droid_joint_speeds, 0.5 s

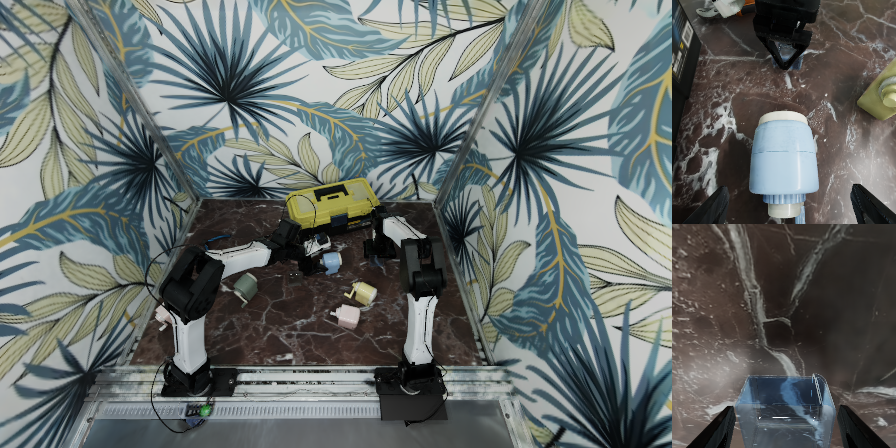R joints 7 125 92 -55 1 7, 416 -252 26, 3 0 -100, -1 -100 0, 73. L joints -32 115 74 -7 33 31, 374 -38 89, 16 -75 -64, -97 -23 3, 85. Camera -99 -65 896, 62 -2 -79, -1 -100 2

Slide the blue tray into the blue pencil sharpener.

[-0.01, -0.21, -0.08, 0.05, -0.01, -0.29, 0.21, -0.04, 0.18, 0.00, 0.20, -0.03, -0.05, 0.09]
